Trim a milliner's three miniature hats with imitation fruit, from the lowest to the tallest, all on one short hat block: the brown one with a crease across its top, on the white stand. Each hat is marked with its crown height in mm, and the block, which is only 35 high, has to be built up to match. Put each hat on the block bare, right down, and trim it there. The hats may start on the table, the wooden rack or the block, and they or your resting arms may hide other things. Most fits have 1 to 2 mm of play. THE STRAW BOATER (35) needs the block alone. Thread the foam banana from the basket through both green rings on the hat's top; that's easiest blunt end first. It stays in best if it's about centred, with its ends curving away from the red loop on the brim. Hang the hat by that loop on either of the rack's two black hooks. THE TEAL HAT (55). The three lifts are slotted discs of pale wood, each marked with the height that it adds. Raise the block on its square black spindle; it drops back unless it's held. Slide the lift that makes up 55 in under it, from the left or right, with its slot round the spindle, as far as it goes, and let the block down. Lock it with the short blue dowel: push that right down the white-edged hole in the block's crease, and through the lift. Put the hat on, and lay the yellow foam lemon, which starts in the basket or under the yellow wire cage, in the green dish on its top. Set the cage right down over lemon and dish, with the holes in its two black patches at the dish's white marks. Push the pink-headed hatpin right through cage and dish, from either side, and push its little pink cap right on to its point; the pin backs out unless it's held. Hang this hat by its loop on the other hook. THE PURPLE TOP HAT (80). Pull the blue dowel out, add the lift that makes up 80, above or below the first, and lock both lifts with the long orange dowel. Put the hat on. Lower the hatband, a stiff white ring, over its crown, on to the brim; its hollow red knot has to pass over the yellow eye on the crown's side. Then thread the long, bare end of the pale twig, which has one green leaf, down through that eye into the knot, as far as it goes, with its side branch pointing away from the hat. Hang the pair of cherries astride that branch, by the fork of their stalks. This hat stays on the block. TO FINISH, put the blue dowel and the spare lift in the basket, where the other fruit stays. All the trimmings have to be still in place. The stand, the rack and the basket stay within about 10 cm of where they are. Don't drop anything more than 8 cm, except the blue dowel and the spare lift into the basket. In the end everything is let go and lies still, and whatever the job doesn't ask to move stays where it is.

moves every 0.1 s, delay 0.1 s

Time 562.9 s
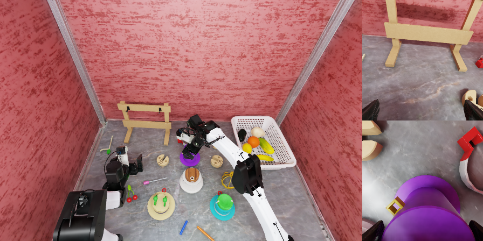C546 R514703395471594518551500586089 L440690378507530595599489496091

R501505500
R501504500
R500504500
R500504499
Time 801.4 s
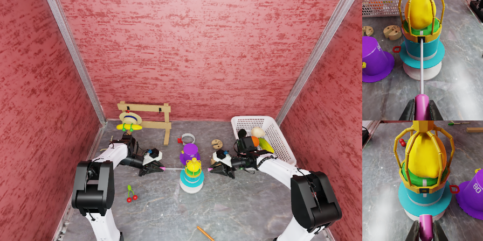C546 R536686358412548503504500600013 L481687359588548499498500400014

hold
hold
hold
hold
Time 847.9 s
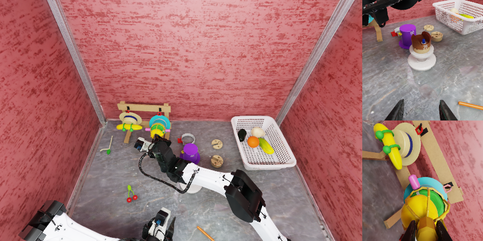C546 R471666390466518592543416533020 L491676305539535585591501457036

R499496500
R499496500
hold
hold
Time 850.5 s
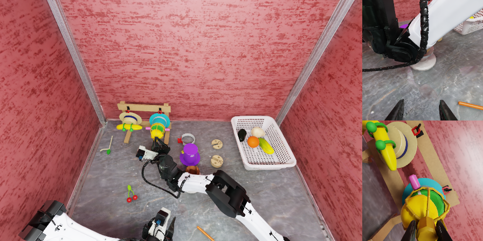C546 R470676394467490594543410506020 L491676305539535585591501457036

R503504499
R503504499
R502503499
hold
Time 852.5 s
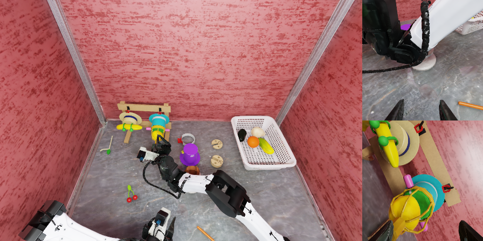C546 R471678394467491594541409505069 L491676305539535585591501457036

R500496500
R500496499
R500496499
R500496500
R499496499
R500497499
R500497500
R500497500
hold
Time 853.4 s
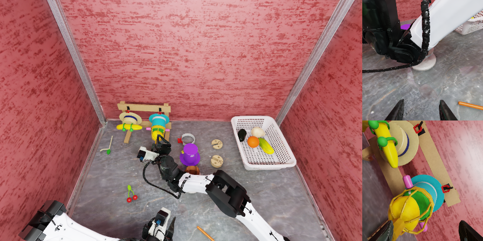C546 R471677394467490594541409506069 L491676305539535585591501457036

hold
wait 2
R504502487
R509504473
R515506465498500499500
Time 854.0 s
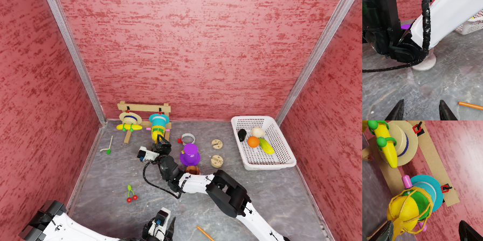C546 R473677393467491594541409506069 L491676305539535585591501457036

R515505460497500499500
R514503467491500498500
R517502476486501497500
R521505483480501495500
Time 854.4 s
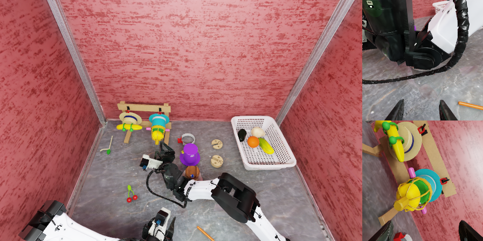C546 R476676382465496593539409511069 L491676305539535585591501457036

R524512484475501492500
R525523483471500488500
R525533481469499485500
R526540480467499484500
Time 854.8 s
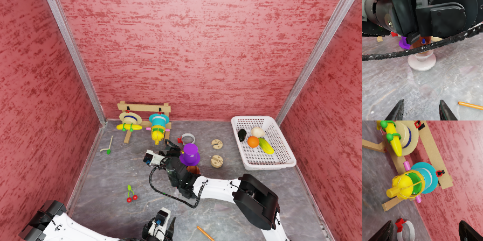C546 R482668378465513593539412527069 L491676305539535585591501457036

R526543478466498483500
R527539478466498483460
R529530479467499485460
R531525479468499486474
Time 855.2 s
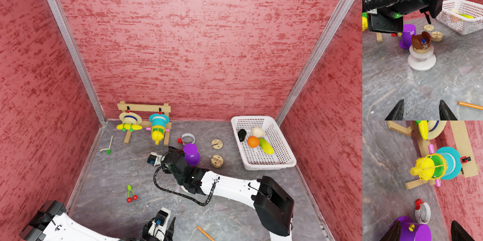C546 R488672372466542584528420552041 L491676305539535585591501457036

R531524477468499486500
R532526474467498485500
R532526472466498485500
R534526471466498485500
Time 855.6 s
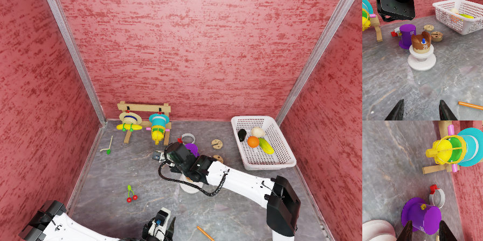C546 R495672368469565569522434572026 L491676305539535585591501457036

R535527470466498485500
R536531469465498484500
R536536469465497483500
R528539474471498485500
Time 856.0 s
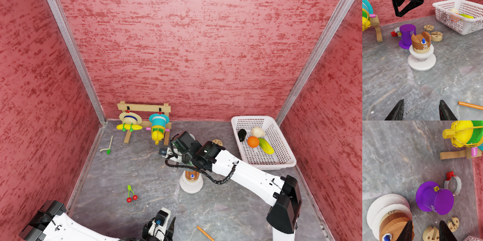C546 R503668363473582551518452586026 L491676305539535585591501457036

R526541475473497485500
R523538476475497486500
R521532480478497488500
R520529482480498489500
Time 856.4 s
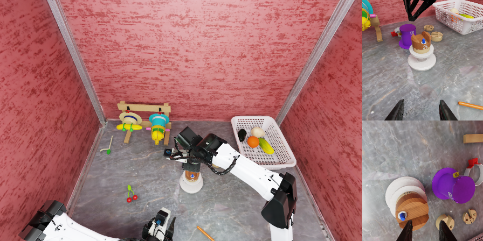C546 R509672359480592532514470594026 L491676305539535585591501457036

R516528485484497490500
R513527486485497490500
R513527487485497491500
R514527488485497491500
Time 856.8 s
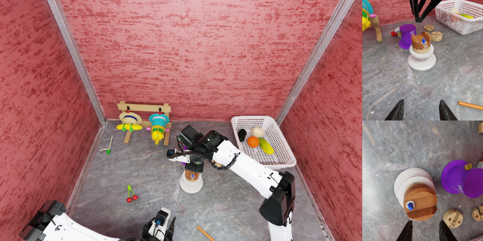C546 R512673356482595525513477596026 L491676305539535585591501457036

R515527489485497491500
R513526489486497491500
R510525490488497492500
R508523491489497492500
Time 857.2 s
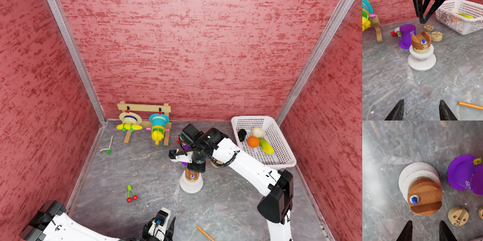C546 R514674355484597519512483598026 L491676305539535585591501457036

R507522492491498493500
R506522493491498493500
R506523494492498493500
R506523494492498494500
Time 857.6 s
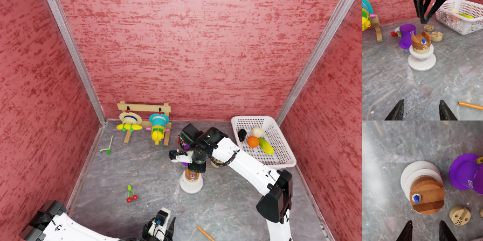C546 R515674355485597517512485598026 L491676305539535585591501457036

R506520495493498494500
R504513496495499496500
R503506496497499498500
R501502498
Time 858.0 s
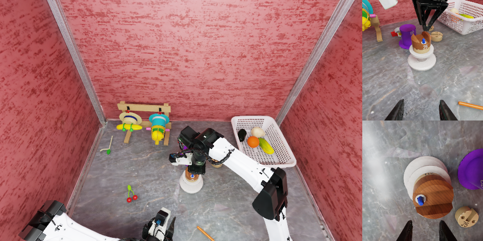C546 R516679354490599511510490599026 L491676305539535585591501457036

hold
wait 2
R499508500500498498500
R498515500499495496500
R498516501499495496500
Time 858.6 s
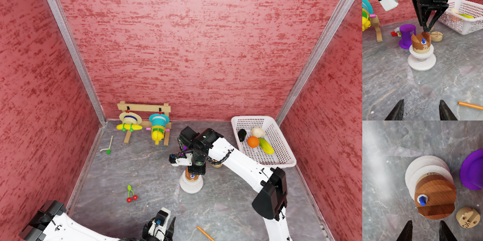C546 R516680353490599509508491599026 L491676305539535585591501457036

R498519501498496495500
R498517501498498496500
R498515501498498496500
R499513501499498497500
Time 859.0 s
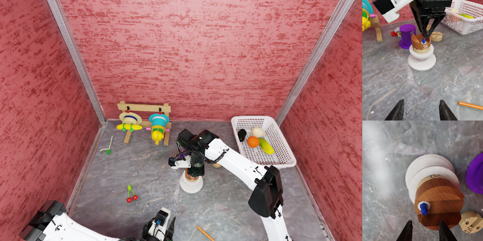C546 R516685353494600506505494600026 L491676305539535585591501457036

R499509501499498497500
R498507500499499497500
R498508500498499496500
R498508500498499496500
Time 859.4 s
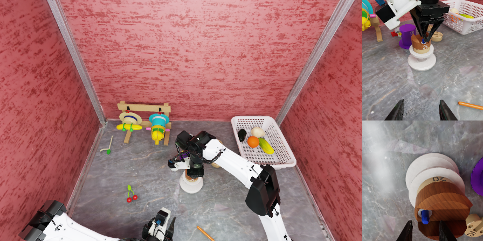C546 R516688353496600503504497600026 L491676305539535585591501457036

R499507500498500496500
R500503500498500497500
hold
hold
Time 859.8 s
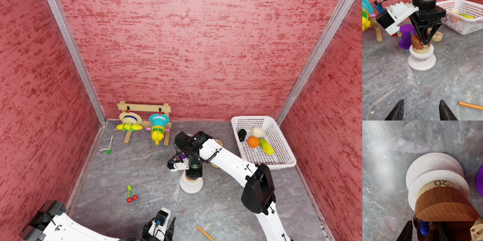C546 R516691354499600501504499600026 L491676305539535585591501457036

hold
hold
hold
hold
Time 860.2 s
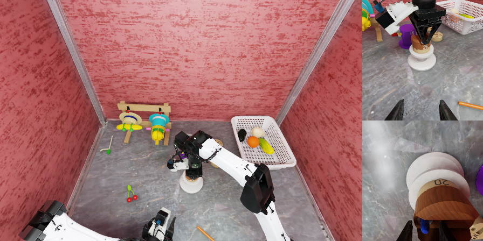C546 R516690353499600500504500600026 L491676305539535585591501457036

R500501500501500499473
R500501500501500499473
R501501501501500499490
R500501502501500500493
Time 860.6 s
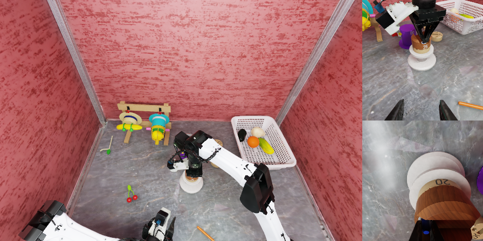C546 R516691353500600500504500600008 L491676305539535585591501457036

R500500501501500500493
R500501501501500500493
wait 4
R500496500
R500492499
R500486499
R500479499
R500475499
R500476499
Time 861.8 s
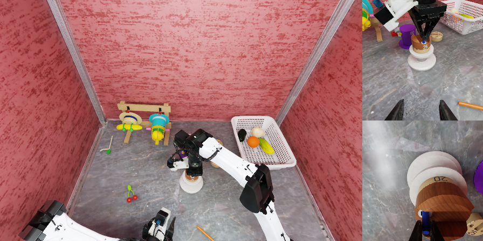C546 R516687353500600500504500600008 L491676305539535585591501457036

R500477499
R500478499501500501493
R500478499503500504493
R501478499505500506493
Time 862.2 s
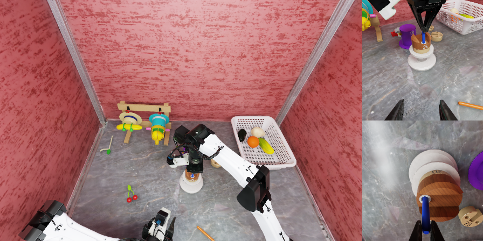C546 R516681353500600501504499600008 L491676305539535585591501457036

R499475501508500508493
R499468502510500511493
R498470502509500510493
R497475503508500508493
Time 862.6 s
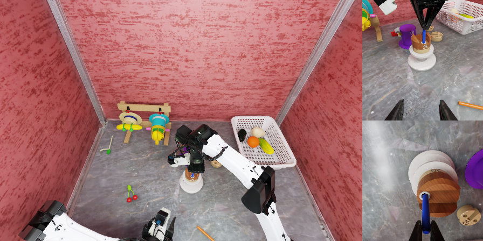C546 R516678353496600505504495600008 L491676305539535585591501457036

R497483501505500505493
R499489500502500503493
R500490498501500503493
R500490498501500503493
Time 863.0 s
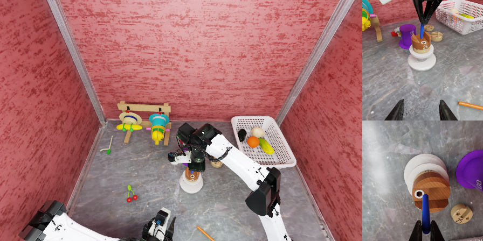C546 R516676354493599509504491600008 L491676305539535585591501457036

R500490498501500503493
R500491498
R500493498
R500498499
hold
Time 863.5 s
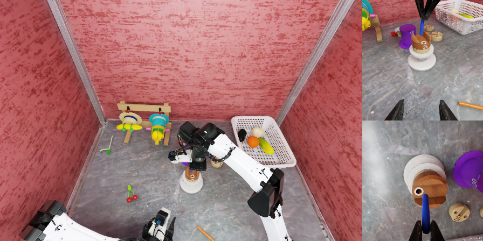C546 R516673354491599511504489599008 L491676305539535585591501457036

R499502499
R499502499
R499502499
hold
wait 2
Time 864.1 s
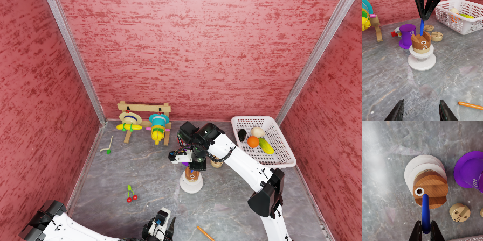C546 R516673354490599511504490599008 L491676305539535585591501457036

hold
R500497501503500503493
R500492501506500506493
R509478504508503508493
R515461510510506511493
R524461515508510510493
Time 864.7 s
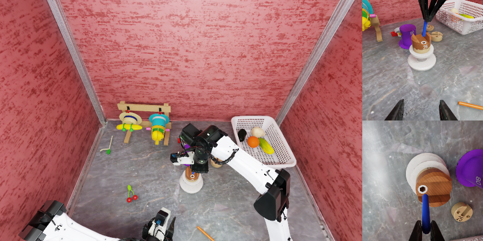C546 R518672352488598513505488599008 L491676305539535585591501457036

R535471518504513507493
R539483517501514504493
R540494515499514503493
R541499513498514503493
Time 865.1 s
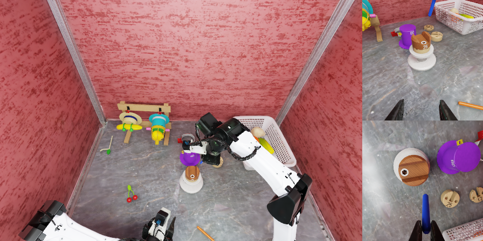C546 R528662358483596520519483597008 L491676305539535585591501457036

R541500514498514503493
R526497512500510504493
R525498512501510504493
R528501512500511504493
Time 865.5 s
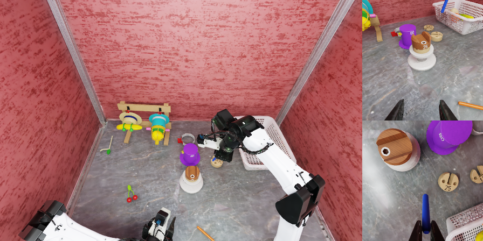C546 R542663362484597520532486594008 L491676305539535585591501457036

R536502514500513504493
R527499513501510503493
R527500513501510503493
R529500514501511503493
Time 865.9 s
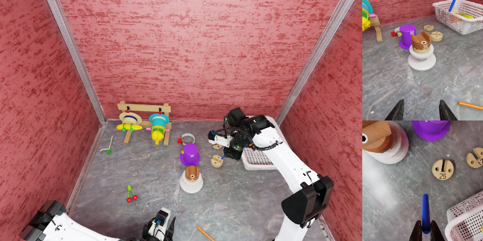C546 R552665365485597520544489589008 L491676305539535585591501457036

R536503515500513504493
R529500513500510503493
R528500512501510503493
R528501512500510503493
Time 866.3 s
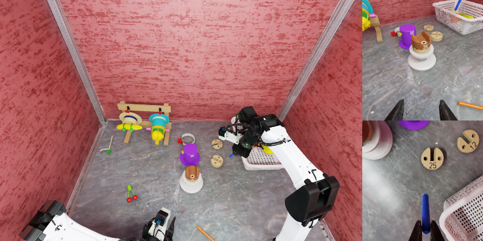C546 R563667369485597520554491583008 L491676305539535585591501457036

R535503514500512503493
R529502512500510502493
R528504512500510502493
R529507513499510503493
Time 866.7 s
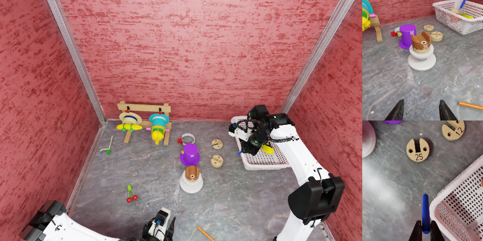C546 R574667372486597522564492577008 L491676305539535585591501457036

R536509516498512503493
R529510514498510502493
R528514515497510502493
R528514517498510503493
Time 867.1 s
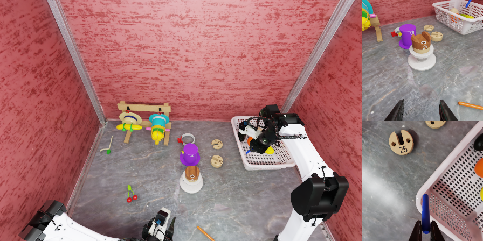C546 R584669374486597522572494569008 L491676305539535585591501457036

R534516519499512503493
R528512517500510502493
R525517517500509502493
R522524516500508502493
